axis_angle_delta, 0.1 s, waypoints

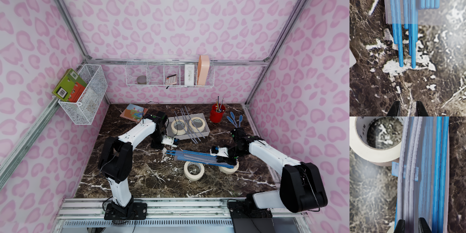R 233 -186 82, 4 50 -87, 100 -9 -1, 14. L 307 141 99, -3 -14 -99, -98 18 1, 18. Camera -104 70 871, 64 -1 -77, -1 -100 0

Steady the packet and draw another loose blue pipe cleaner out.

right position: 0.4 0.0 0.6; rotation: 0.01 -0.16 -0.99 2.0; gripper: 1.5
left position: -0.4 -0.4 -1.0; rotation: 0.46 0.50 0.73 0.3; gripper: 1.7
